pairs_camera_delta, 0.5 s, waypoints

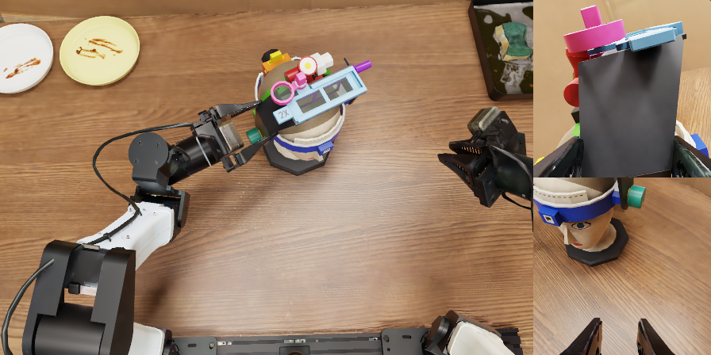R 293 -38 712, -58 -33 74, 68 -70 23, 23. L -6 -91 715, 89 -45 3, 45 89 2, 52. Camera 888, -3 -33 -94

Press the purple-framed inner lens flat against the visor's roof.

R: position x=-1 y=+1 z=-1 rotation rx=-0.3 ry=+0.3 rz=-0.3 grip=-1 | L: position x=+10 y=+22 z=+3 rotation rx=+13.4 ry=-7.0 rz=+1.6 grip=-11
